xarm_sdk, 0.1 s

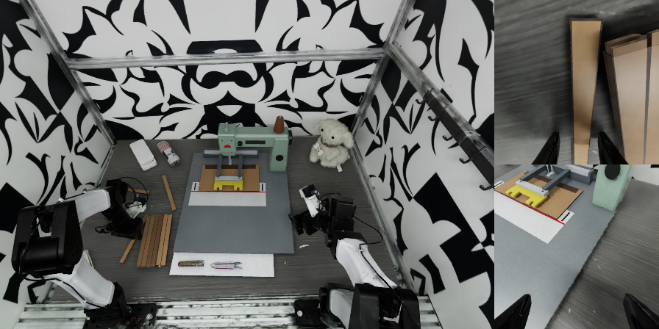R 295 -261 105, 71 39 -59, 48 -88 0, 89. L 258 343 13, -4 0 -100, -24 -97 1, 35. Camera -132 -77 875, 64 0 -77, -2 -100 -2
right.set_servo_cartesian([294.8, -260.8, 105.3, -179.6, -54.2, 28.6])
right.set_gripper_position(844)
left.set_servo_cartesian([258.4, 343.1, 13.4, 179.3, 2.0, -14.1])
left.set_gripper_position(333)

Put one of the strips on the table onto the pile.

right.set_servo_cartesian([294.9, -260.8, 105.4, -179.7, -54.3, 28.7])
right.set_gripper_position(850)
left.set_servo_cartesian([258.5, 342.2, 13.4, 178.8, 1.9, -14.2])
left.set_gripper_position(292)
